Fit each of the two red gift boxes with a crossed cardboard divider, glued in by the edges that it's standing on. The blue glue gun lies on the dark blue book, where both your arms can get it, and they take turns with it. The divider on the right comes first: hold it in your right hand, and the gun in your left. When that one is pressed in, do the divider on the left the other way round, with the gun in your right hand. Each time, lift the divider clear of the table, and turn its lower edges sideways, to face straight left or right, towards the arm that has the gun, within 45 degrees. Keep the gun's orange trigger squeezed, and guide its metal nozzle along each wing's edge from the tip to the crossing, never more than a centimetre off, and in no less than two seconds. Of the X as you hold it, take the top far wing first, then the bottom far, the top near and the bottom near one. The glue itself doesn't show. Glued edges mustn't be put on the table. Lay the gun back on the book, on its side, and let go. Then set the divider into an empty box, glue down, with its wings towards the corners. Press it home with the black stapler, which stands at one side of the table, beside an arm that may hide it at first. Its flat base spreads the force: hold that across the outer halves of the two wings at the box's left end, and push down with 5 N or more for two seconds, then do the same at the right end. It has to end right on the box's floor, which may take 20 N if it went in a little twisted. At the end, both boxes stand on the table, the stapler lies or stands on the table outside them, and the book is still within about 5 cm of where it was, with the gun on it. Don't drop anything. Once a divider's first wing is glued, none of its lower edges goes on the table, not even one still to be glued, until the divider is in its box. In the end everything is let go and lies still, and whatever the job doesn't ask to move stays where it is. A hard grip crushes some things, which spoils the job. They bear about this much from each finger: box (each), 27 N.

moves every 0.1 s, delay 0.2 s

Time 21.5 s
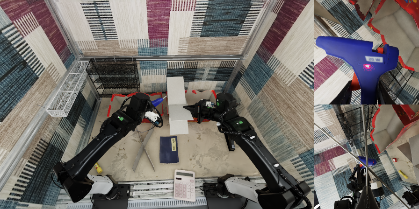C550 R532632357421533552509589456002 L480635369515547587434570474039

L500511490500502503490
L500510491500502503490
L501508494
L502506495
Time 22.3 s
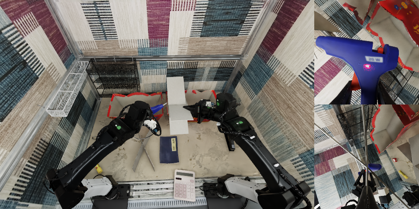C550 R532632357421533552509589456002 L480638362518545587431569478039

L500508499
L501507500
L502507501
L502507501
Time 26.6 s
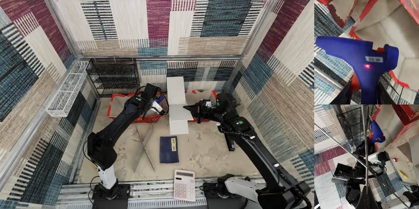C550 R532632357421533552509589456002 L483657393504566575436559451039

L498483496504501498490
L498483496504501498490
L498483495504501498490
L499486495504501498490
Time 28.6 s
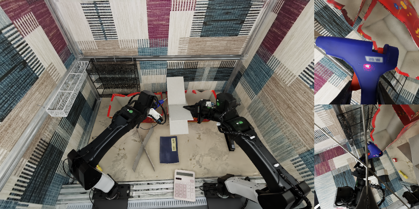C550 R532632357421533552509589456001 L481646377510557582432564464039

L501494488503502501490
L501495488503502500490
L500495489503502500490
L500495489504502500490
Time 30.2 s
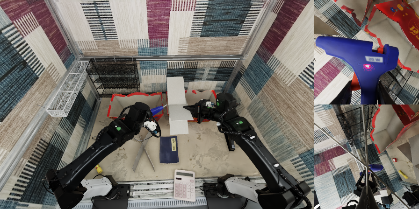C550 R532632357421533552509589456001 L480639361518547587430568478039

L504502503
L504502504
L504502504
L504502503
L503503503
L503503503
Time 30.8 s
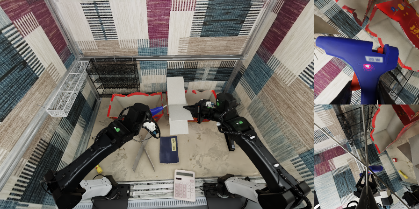C550 R532632357421533552509589456001 L479638360518546587430568479039

L503504503
L502504502
L502504502
L501502501
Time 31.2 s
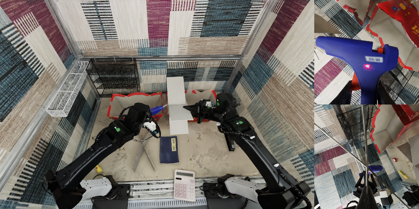C550 R532632357421533552509589456001 L480638361519545587430568480039

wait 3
L496500497
L492500495500499499490
L483500487501499497490
L474496479503499494490
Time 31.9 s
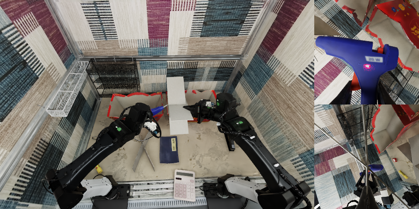C550 R532632357421533552509589456001 L480640361518546587429567479039

L477488466505503489490
L483480459506507484490
L494482467505508485490
L502485466504510484490
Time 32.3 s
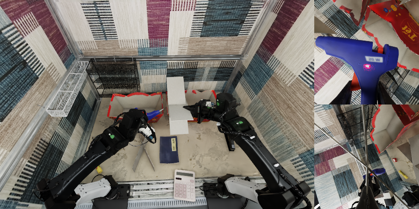C550 R532632357421533552509589456001 L474641354520544588431570480039

L508489464503513483490
L508493470502511486490
L506488466502512484490
L507484463503513482490
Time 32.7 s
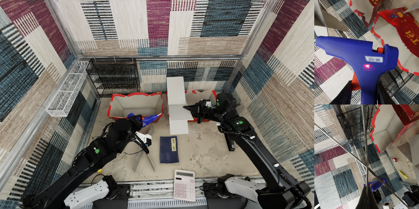C550 R532632357421533552509589456001 L472637345531536588438578489039

L508489469502512485490
L514487472501513487490
L521485477499513488490
L523488482498512491490
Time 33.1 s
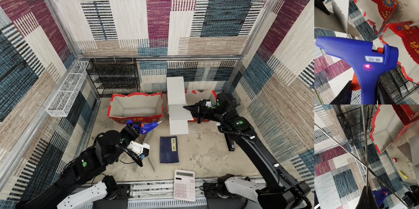C550 R532632357421533552509589456001 L474633333547527584450586500039

L520487486498510492490
L512487495499505494490
L507486500500502496490
L504484506500499499490
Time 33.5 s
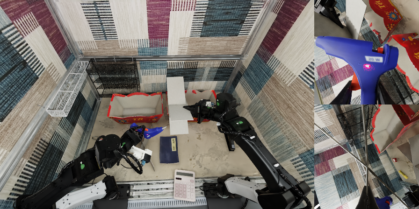C550 R532632357421533552509589456001 L480633328556526578453588504039

L503482511501497501490
L501484511501497502490
L497489510501496503490
L495491505501497502490
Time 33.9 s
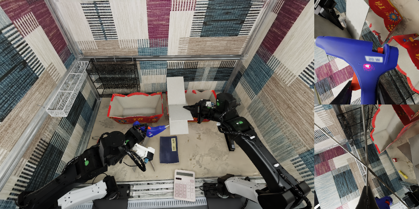C550 R532632357421533552509589456001 L482632330556528578452588503039

L494490501
L493489499
L494489498
L494490498
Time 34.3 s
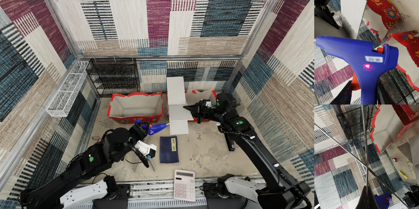C550 R532632357421533552509589456001 L483633333552531580448585501039

L495490498
L495492500
L496497502500499500490
L497501505499498502490
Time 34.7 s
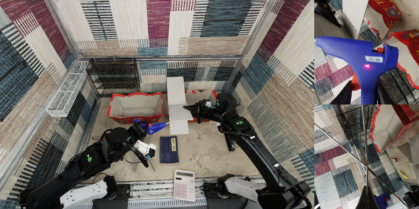C550 R532632357421533552509589456001 L483631333552530580448586502039

L499502506499498503490
L500503509498498504490
L499504511498497504490
L499506512498496505490
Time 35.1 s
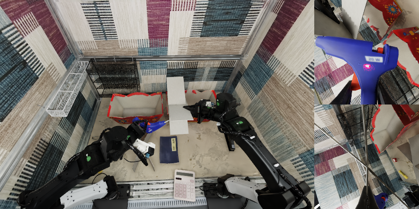C550 R532632357421533552509589456001 L481630334550530581447585500039

L500507512498496505490
L499507512498496506490
L497504513499496505490
L497503513499496505490
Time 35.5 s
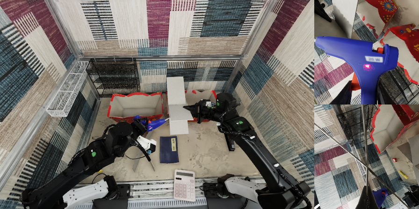C550 R532632357421533552509589456001 L482632338545535582443582496039

L498504513498496505490
L499505514498496506490
L499506514498496506490
L498506514498496506490
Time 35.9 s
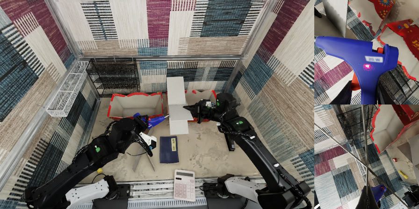C550 R532632357421533552509589456001 L481633342540538584439579493039

L498506513498496506490
L498506513498496506490
L498507513498496506490
L497507514497496506490
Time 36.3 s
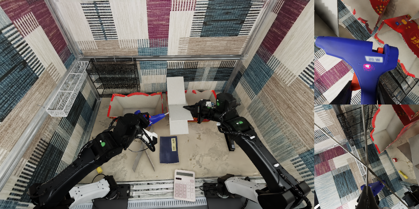C550 R532632357421533552509590456001 L481634346534541585436576489039

L497508514497496506490
L497508514497496506490
L498508513497496506490
L497507513498496506490
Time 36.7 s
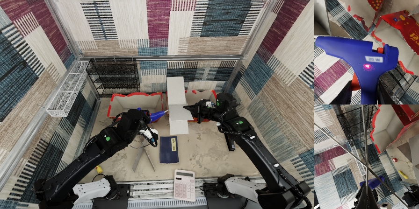C550 R532632357422533552509590456001 L481635350530544585433573486039

L497507514498496506490
L497507513498496506490
L497506513498497505490
L497505510498497505490
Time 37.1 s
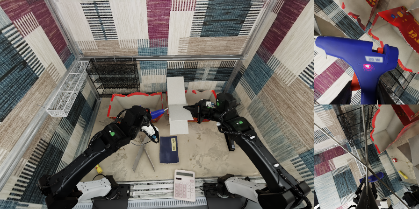C550 R532632357422533552509590456001 L481636355524547585430569482039

L497504509498497504490
L498504508498498504490
L498505508498498504490
L497506507498498504490
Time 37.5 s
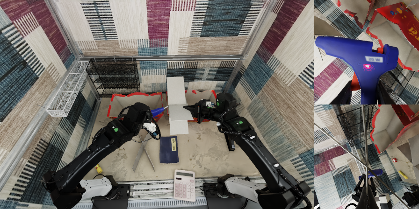C550 R532632357422533552509590456001 L481637358520548585429567479039

L498505506498498504490
L498505504498498503490
L497504503498498503490
L497504501
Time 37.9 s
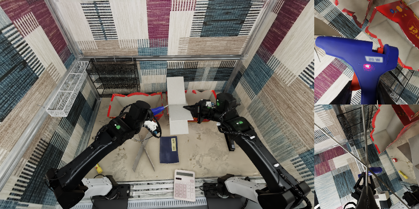C550 R532632357422533552509590456001 L481637360519549585427565478039

L497504501
L497505501
L497505501
L498505501
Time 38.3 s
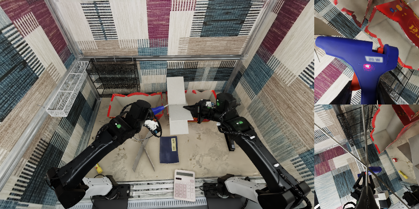C550 R532632357421533552509590456001 L481637360518550585427565477039

L498503501
hold
hold
hold
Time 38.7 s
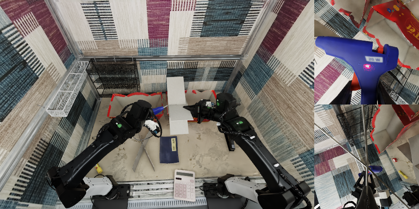C550 R532632357421533552509590456001 L480638361516551584426563476039

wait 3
L497501498
L493502496
L484507489500499498490
L476511481499499498490
L479519470498502496490
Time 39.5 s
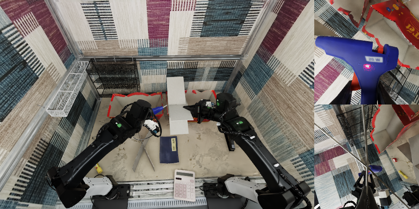C550 R532632357421533552509589456001 L479638361515551585426563475039

L488523464497506495490
L497527465495508495490
L504530465494510494490
L510533463493512494490
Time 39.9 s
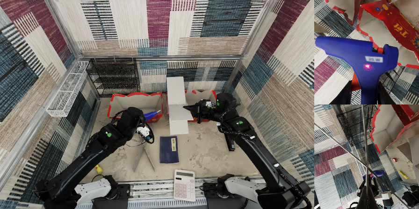C550 R532632357421533552509589456001 L471642353515551585428564474039

L510535461492512494490
L510534460492513494490
L510534459492513494490
L509534462492512495490
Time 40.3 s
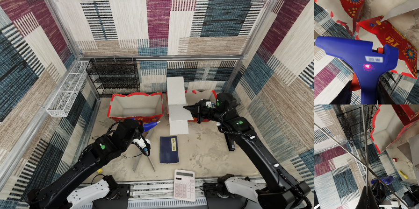C550 R532632357421533552509589456001 L471649342525554581428566478039

L515533465491513497490
L521531468490513498490
L522527475490512499490
L518524480491510500490
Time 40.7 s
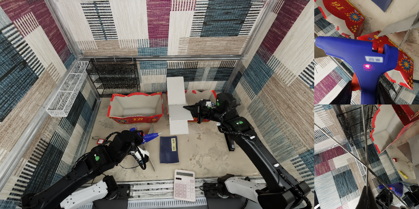C550 R532632357421533552509589456001 L474656332536556575429568484039

L512516490494505500490
L509511496497503501490
L510502504499501501490
L510493511502499500490
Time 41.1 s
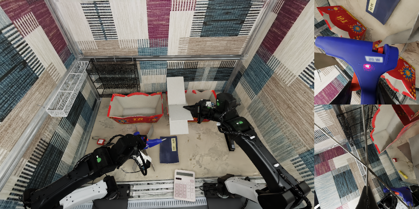C550 R532632357421533552509589456001 L478658328542558570428568486039

L510488513504499499490
L508484513505499498490
L505487508505500498490
L504488505504501498490
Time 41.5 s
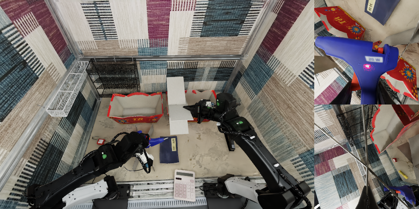C550 R532632357421533552509589456001 L480659331540560569426566485039

L505492503503501498490
L504495502503501498490
L504495502502501498490
L504495501502501498490
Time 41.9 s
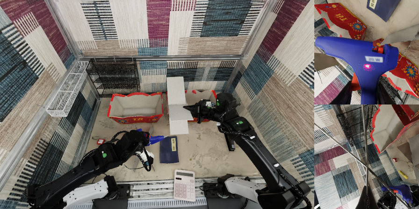C550 R532632357421533552509589456001 L481657332539559571427566485039

L504496502
L503496503502500499490
L502495506502499499490
L501494508
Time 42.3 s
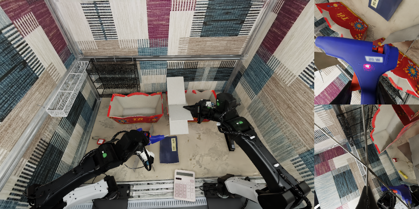C550 R532632357421533552509589456001 L481656332540557572427567487039

L500492511502497500490
L500489512503496499490
L500489513503496499490
L499489514503496499490
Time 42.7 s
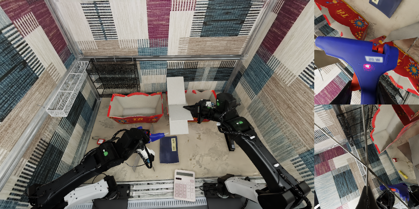C550 R532632357421533552509589456001 L481655335538556573427567486039

L499489515503496500490
L500489514503496500490
L500489514503496500490
L499489514503496500490
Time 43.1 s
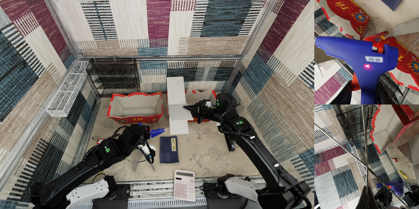C550 R532632357421533552509589456001 L481652339535555576428568485039

L499489514503496500490
L499489514503496500490
L500489514503496500490
L499489514503496500490
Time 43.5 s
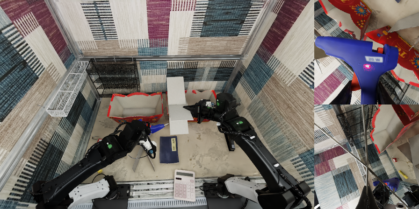C550 R532632357421533552509589456001 L481649343531553579428568483039

L499489515503496500490
L499489515503496500490
L499490515503496500490
L499490514503497500490
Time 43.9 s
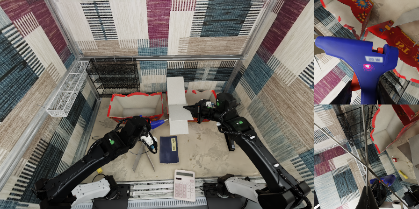C550 R532632357421533552509589456001 L481647347528552581428567482039

L499490514503497500490
L499489515503497500490
L500488515503496500490
L500489515503496500490
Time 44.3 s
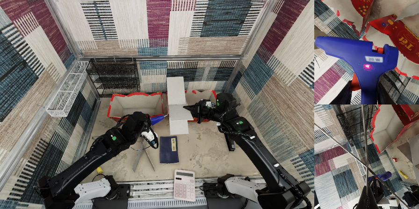C550 R532632357421533552509589456001 L480645351525550583429567481039

L500490514503497500490
L499491513503497500490
L499492511503497500490
L499492510503498500490
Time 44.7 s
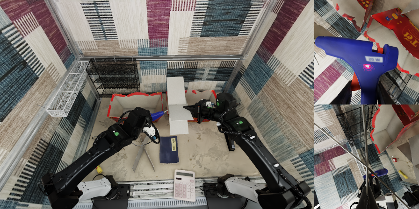C550 R532632357421533552509589456001 L480642356522549585429567480039

L499493510502498500490
L499493509502498500490
L500494508
L500495507502498499490
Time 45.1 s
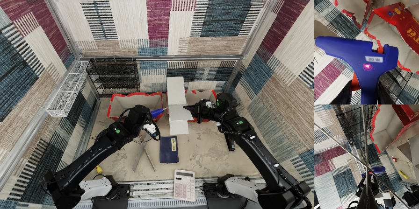C550 R532632357421533552509589456001 L480641359520548586429567479039

L500496505
L500496504
L500496502
L500496502
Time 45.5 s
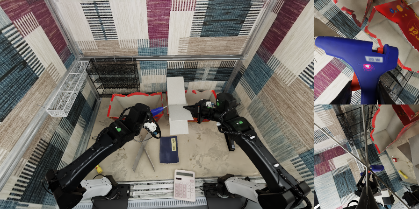C550 R532632357421533552509589456001 L480640361518547586429567479039

L500496502
L500496502
L500497502
hold
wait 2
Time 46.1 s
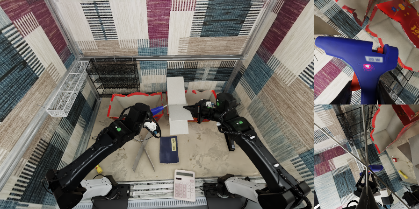C550 R532632357421533552509589456001 L480639361518546587429568479039

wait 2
L496501500
L493501499
L487505498498500499490
L482509496496501498490
R501501502502499498499 L490519492491501495490
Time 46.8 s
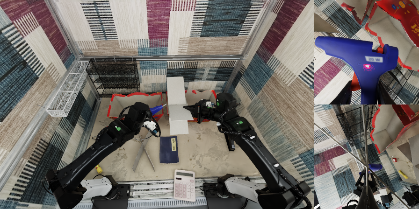C550 R532632357421533552509589456001 L479639362516545588430568478039

R502502504503498495499 L501531488486500492490
R504504509506495490499 L513542485481500490490
R507506513509493485499 L516551484477499489490
R510508516511491481499 L517556484475498490490
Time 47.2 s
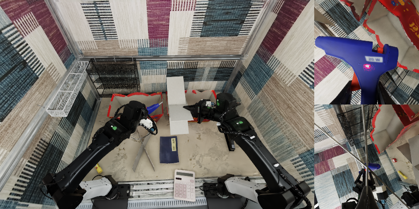C550 R532632357422534552511590458001 L475639363516547587436572473039

R511511515512490478499 L518556482474498489490
R511513514513488477499 L518554481475498489490
R511515514513488476499 L518552480475497488490
R512517514513487476499 L518552480474497489490
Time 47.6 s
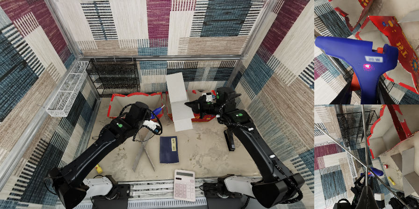C550 R535633364424540552527591470001 L479650362519559579446573458039

R513518514513487476499 L518554479473497489490
R514518515514486477499 L517555478473497489490
R514518515514486477499 L516552477473497489490
R515517517514485478499 L516552476473497489490
